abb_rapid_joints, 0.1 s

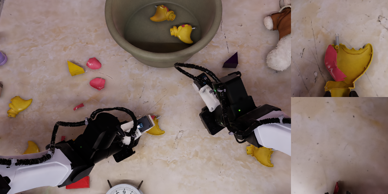R joints 28 91 38 -6 -4 -6, 298 -136 24, 41 28 -87, 57 -82 0, 19. L joints -45 86 21 23 0 21, 237 62 32, 50 -54 -68, -84 -48 -24, 22. Camera -7 -1 850, 39 4 -92, 2 -100 -4
T_ROB_R: MoveAbsJ [27.7,91.4,37.6,-6.1,-3.5,-5.9], vmax, fine, tool0;
T_ROB_R: g_MoveTo 19.4;
T_ROB_L: MoveAbsJ [-44.6,86.1,21.4,22.5,0.5,21.2], vmax, fine, tool0;
T_ROB_L: g_MoveTo 21.6;

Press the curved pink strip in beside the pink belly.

T_ROB_R: MoveAbsJ [28.0,92.8,37.6,-5.7,-3.7,-5.9], vmax, fine, tool0;
T_ROB_R: g_MoveTo 20.6;
T_ROB_L: MoveAbsJ [-44.7,85.7,21.9,21.2,-1.5,21.5], vmax, fine, tool0;
T_ROB_L: g_MoveTo 16.3;
